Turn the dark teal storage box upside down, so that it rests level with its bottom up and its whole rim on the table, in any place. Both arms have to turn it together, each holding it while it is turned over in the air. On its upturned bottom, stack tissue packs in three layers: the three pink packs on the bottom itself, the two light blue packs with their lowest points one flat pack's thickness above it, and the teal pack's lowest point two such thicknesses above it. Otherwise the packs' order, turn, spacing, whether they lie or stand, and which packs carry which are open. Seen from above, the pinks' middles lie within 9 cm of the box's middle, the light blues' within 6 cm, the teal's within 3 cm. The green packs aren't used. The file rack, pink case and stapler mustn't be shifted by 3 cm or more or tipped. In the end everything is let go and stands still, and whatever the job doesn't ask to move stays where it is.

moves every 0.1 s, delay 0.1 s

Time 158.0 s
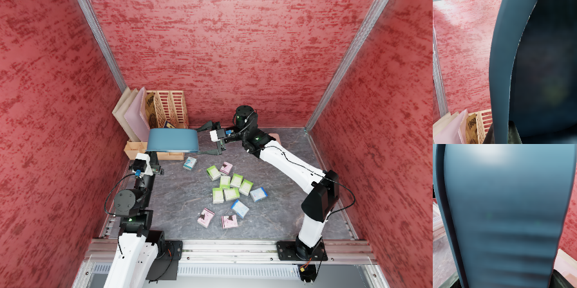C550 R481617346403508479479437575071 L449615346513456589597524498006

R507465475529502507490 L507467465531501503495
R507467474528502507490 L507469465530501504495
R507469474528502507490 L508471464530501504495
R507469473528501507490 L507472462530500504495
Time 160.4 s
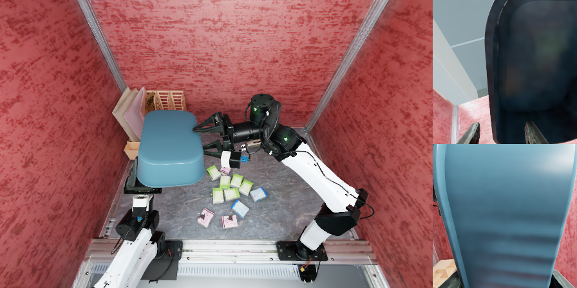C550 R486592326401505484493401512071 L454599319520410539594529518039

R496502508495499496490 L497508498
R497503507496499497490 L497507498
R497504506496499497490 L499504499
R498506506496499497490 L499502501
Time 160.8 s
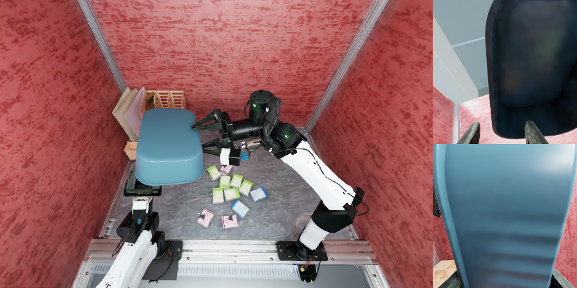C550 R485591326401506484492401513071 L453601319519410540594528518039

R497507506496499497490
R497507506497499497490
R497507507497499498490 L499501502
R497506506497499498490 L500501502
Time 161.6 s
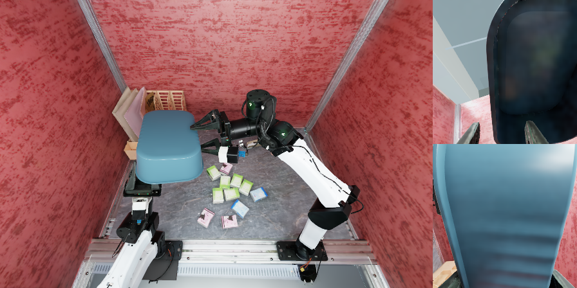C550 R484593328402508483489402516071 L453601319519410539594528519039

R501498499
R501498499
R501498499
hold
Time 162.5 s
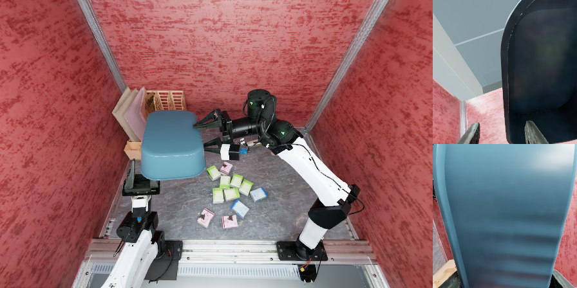C550 R487598335402510485487403520071 L449602322516412545592530526039

R515522526506501501490 L475493514493486496500
R510513514507499502490 L482491508496490496500
R507516512507499502490 L481492506496490496500
R504522513507499502490 L478492506496488495500
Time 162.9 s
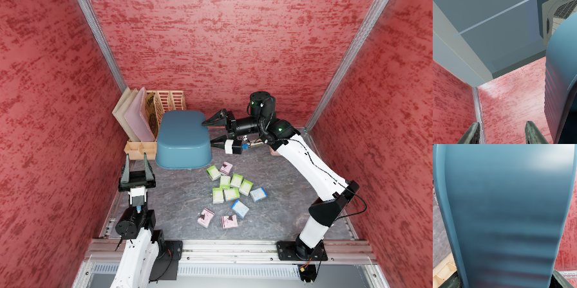C550 R490605344401511489487403520071 L444603327509416553589531533039

R503532519506500501490 L472491505496485495500
R504523515506501501490 L479491503497489496500
R498523512508502501490 L478492501497489496500
R492528509508502501490 L478492500497488496500
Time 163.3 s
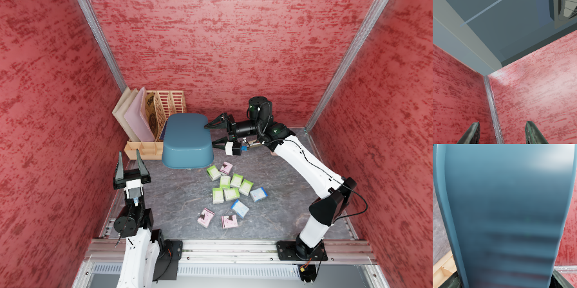C550 R492614350401512491486403518071 L436604330498420560585531543039

R488539512508503500490 L473491499496486495500
R490529510507503500490 L481490498498490496500
R485527505508504500490 L481492499497490496500
R478529501508504500490 L480493501495490495500
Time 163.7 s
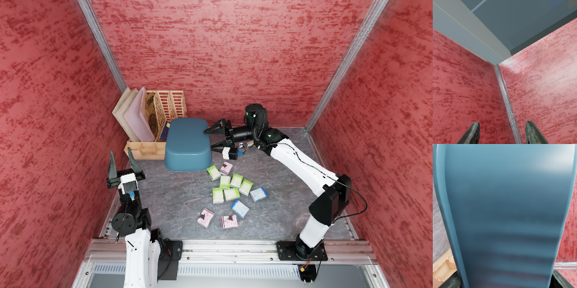C550 R490624353401514494485402516071 L430604332489424564580531551039

R473540499507505499490 L475493502494488495500
R479531500506504499490 L482491499497491496500
R477529501507505500490 L483494502495493496534
R474530500507506500490 L484495506494493495534
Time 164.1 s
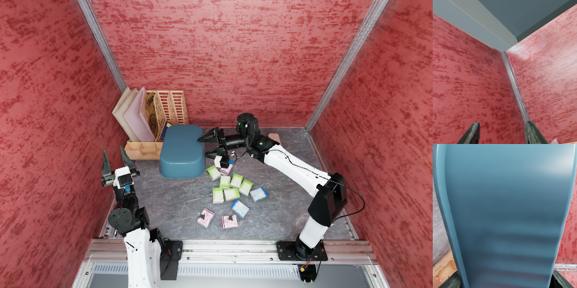C550 R484633352401516497483402514071 L423604334479429568576532556048

R469536495507506499490 L481495507492492495517
R474531496505505499490 L487494505495494497500
R475530497506506499490 L486496508493494497500
R474529498507506500490 L487498510492495497500
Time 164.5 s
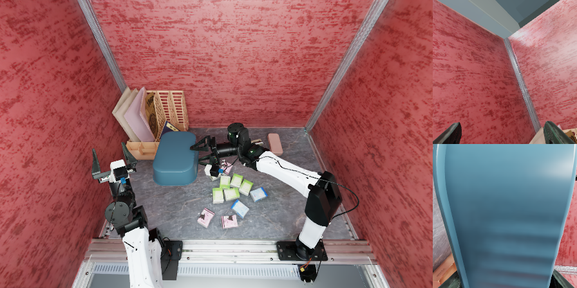C550 R477643350402519500481402512071 L418606337472437572575533558073

R469533495507507499490 L486496511491495496500
R475528495506505499490 L490494507494496498500
R475529495506505499490 L492495508493497498500
R475528496507506500490 L493496510492497498500
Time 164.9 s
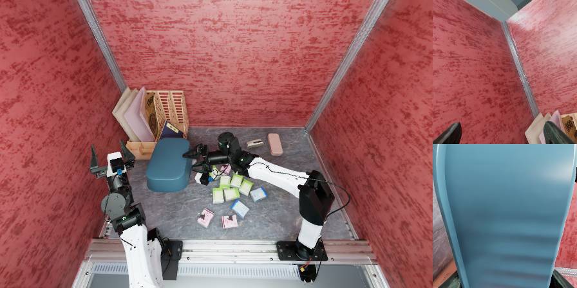C550 R468652347403522505479403510071 L414608342467447578575535556073

R470531494507507500490 L493496512491497498500
R476528493506505500490 L496494508494498500500
R476529494506505500490 L497496508494498499500
R476528496507506500490 L498496509493499499500
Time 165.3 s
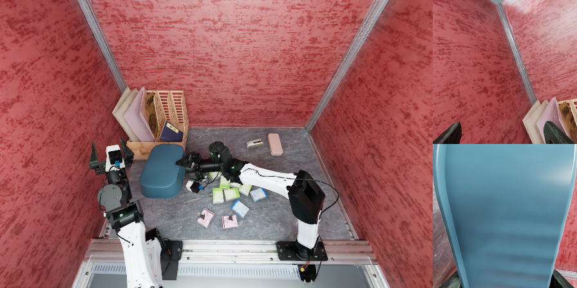C550 R461660345403524508477403509071 L412610346464457583576537553073

R471530495507507501490 L499493511493500499500
R476524493506505501490 L500491507495500500500
R476524493507505501490 L501494508495501500500
R476522495507506502490 L503495508494501500500
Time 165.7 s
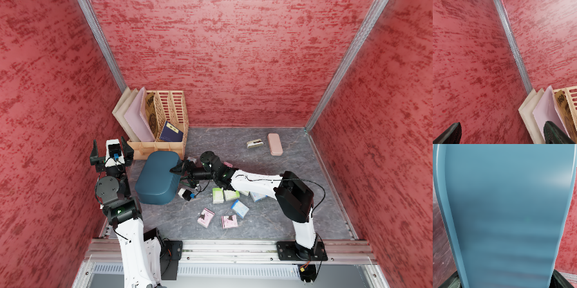C550 R454671342404527513474404508071 L411613350463467586578539549073

R472525495508507502490 L503494510493502500500
R477518495507505502490 L504491507496501501500
R478518495507505503490 L504493506495502501500
R479515498508505505490 L505494507495502501500
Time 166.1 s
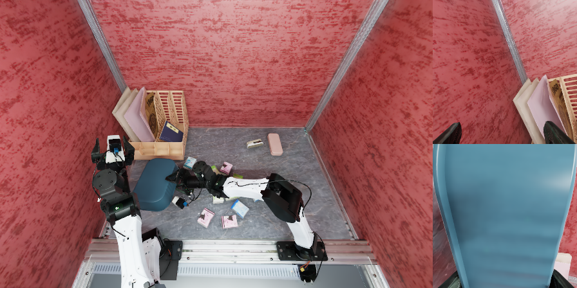C550 R448683340406531517470405507071 L410616353462477590580541544073

R476519498508505506490 L504493509494502501500
R480514497507503505490 L505491506496502502500
R484518496507503505490 L505492506495502501500
R486519498507503505490 L506493506495503501500
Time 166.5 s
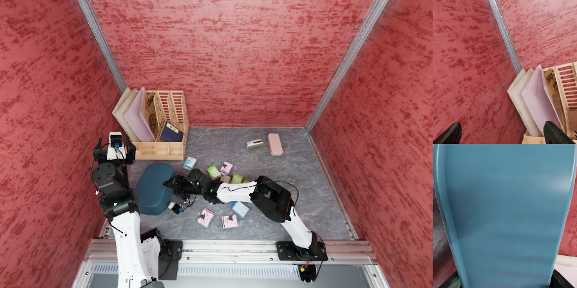C550 R443693339407532520469405506071 L410619356463487592582542539073

R485523499507503506490 L507493508494504500500
R487517498506502505490 L507490505497503502500
R490517498506501505490 L508494507494504501500
R491514498506501507490 L509497509492505500500
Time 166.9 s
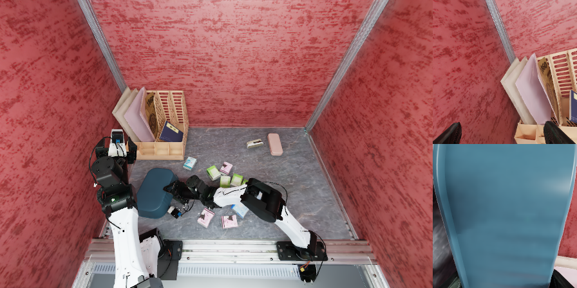C550 R441705338408533522468406506071 L410623359464498593584542533073

R491512499506500508490 L509499510489505499500
R493515498506500507490 L510502510488506498500
R494506497505500506490 L511506508486506498500
R495500497504500504490 L512507507486506498500
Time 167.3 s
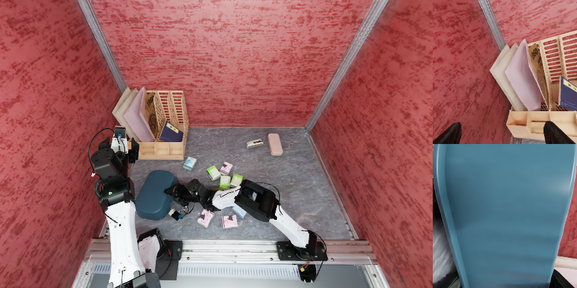C550 R440711339407529523471404504071 L411627362468513594587542524073

R496498497504500503490 L513507506486506498500
R496498497504500503490 L514508505486506497500
R496498497503500503514 L514508503486506497500
R496497497504500503512 L514507501486507497500
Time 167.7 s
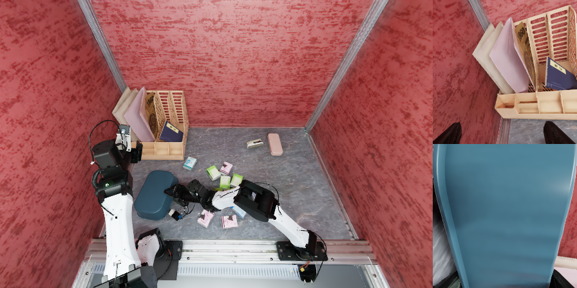C550 R440711339407528523472404504072 L414634364473532591591540513073

R496495497503500502509 L514507499486507497500
R498496497 L515507499486507497500
R510496496 L516508497486507497500
R523495495 L516507496486507497500
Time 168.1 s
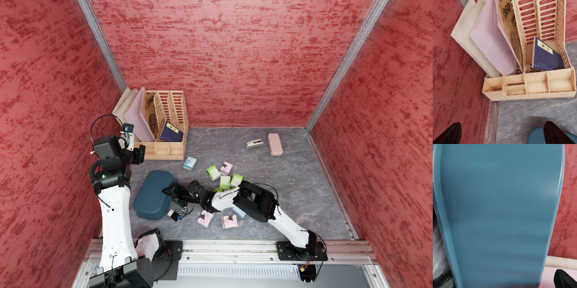C550 R439709338406525524475403501083 L417640363479550584593535503073

R536488493 L516507494486507497500
R541474494 L516505494486508497500
R530474497 L513501496491507498500
R523464500 L512499496493506499500
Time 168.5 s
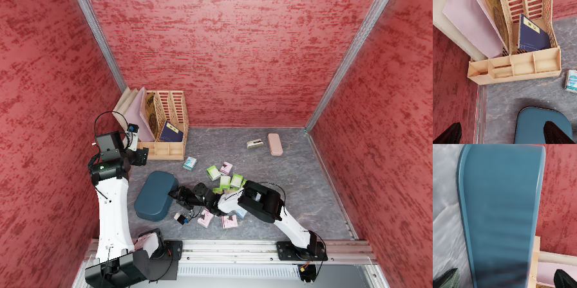C550 R448708334407526524473404501082 L420645361485565575595530493073

R522462501 L512498496494506499500
R526461499499501498500 L513497497493506499500
R522470499499501497500 L510494499496505500500
R526475500498502497500 L510495498496505499500
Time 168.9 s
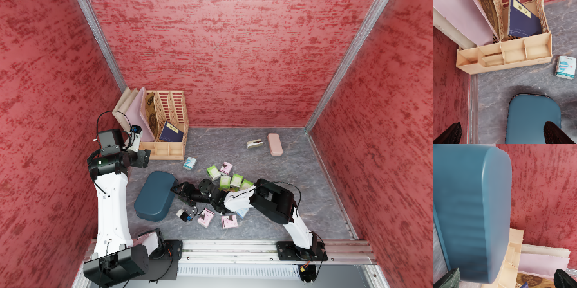C550 R452694334405521525478402499082 L422647358490573567596525487073

R532483501496504495500 L510496496495505499500
R539485502495505493500 L511495496494506499500
R532486503496505494500 L510494498496506499500
R535485505496507496500 L512496496495506499500
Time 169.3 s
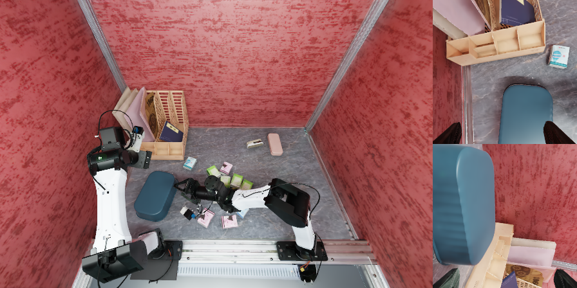C550 R458684334406519527480402498082 L424649356493579561596521484073

R540491506495509496500 L513497494495506499500
R548494507494511496500 L515498493494506498500
R540495508494510496500 L512497495496506499500
R540494509495511498500 L513498494495506499500
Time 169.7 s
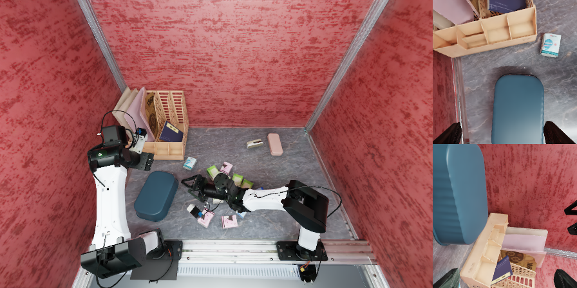C550 R469675335407517533482402500082 L428651352497585552596516479073

R544498509494512498500 L515500493494506499500
R552502510494514498500 L518501491493506498500
R542501510494512498500 L514500493495505499500
R542498510495513499500 L514502491495504499500
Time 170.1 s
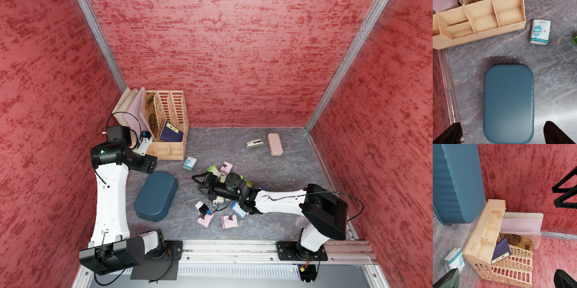C550 R478671336410516541484401502082 L431653349501589545596512474073

R544499510494514499500 L517504490495504499500
R552503510494515498500 L520508488494504499500
R543504510494513498500 L515506490495503500500
R543504510494513499500 L515509488495502500500
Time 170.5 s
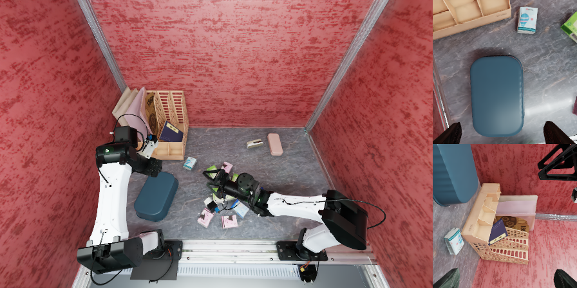C550 R489666339415513551488401504082 L437656345505593538595508468073

R545507509493513498500 L516510486496502501500
R552507509493515498500 L520513484495503500500
R542507508493512498500 L515508488497502501500
R542508508493512498500 L514507490498501501500
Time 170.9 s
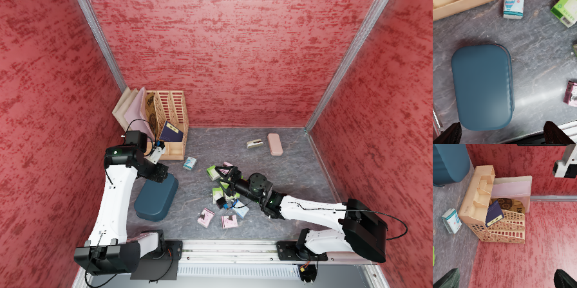C550 R502660342421509561494400506082 L443661340507595529593504464073

R544512508492513498500 L516510489498501501500
R551512508492515497500 L520513487498502501500
R542511506493512498500 L514508491
R542511507492512498500 L514508493501500501500
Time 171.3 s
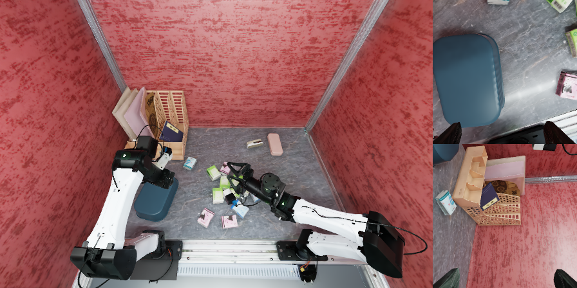C550 R512656344428507569497400507082 L449666335508597523592502461073

R544516508491513497500 L515509494501500501500
R550516508491514497500 L520513493501501501500
R540516505492512498500 L515508497
R540516505491511498500 L515508499504500501500
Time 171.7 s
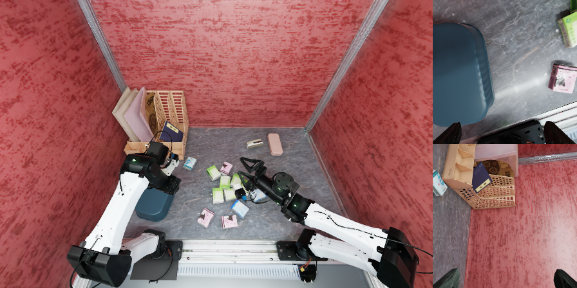C550 R524651346436504577502400507082 L454671330508598518591500459073

R541518506490512498500 L516509499504500501500
R549516508490514498500 L521513497504501501500
R538517503491510498500 L516509500504500501500
R537518503490510498500 L516509501504499501500
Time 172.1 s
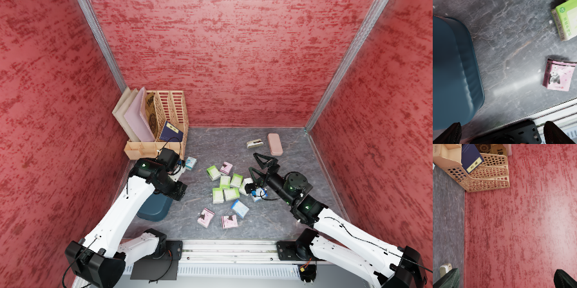C550 R537647349446503584506400507082 L460676326507599515590500456073

R538518504490510499500 L517509500505499500500
R545514506490512500500 L521514497504501500500
R534512502491509500500 L516509499504500500500
R532510501491508501500 L517508501504499500500
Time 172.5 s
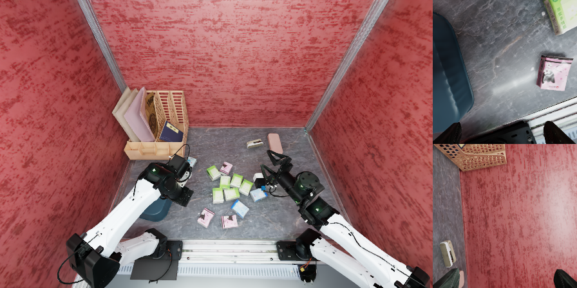C550 R552646352460504591509401509082 L466682323506599513589501454073

R534506502492508501500 L519510501504499499500
R542501504493510503500 L523515497503501500500
R532501500494507503500 L518512500503500500500
R528501499493506503500 L519512501503500500500
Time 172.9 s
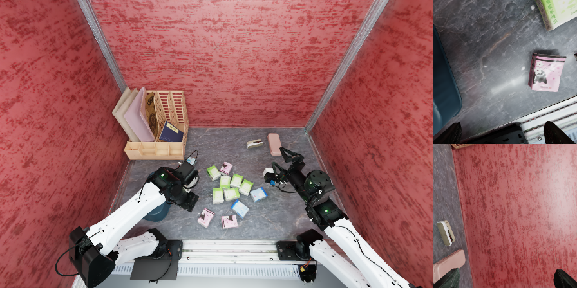C550 R562644354469505595512401509082 L470686320506599512588501453073

R530502500492507503500 L521513500503499500500
R539499502493509504500 L524517497502501500500
R530503500493507504500 L519512499
R528505499493506504500 L519512500503500499500
